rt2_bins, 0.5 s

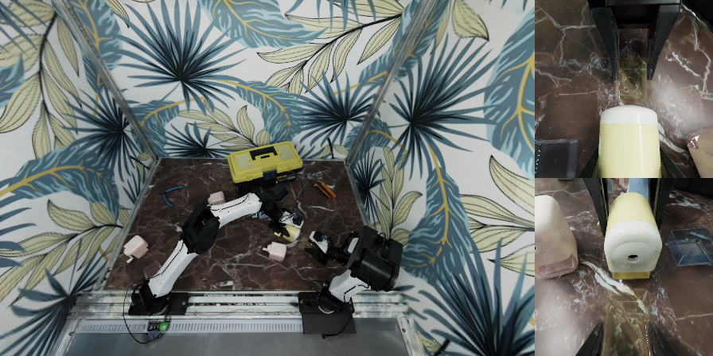R 212 -269 28, 44 75 -49, 86 -51 -1, 40. L 268 -186 63, -32 -60 -73, -87 49 -2, 45. Camera -99 -65 896, 62 -2 -79, -1 -100 2

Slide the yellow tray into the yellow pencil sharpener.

0 128 128 128 128 127 128 164 128 128 128 128 129 128 150
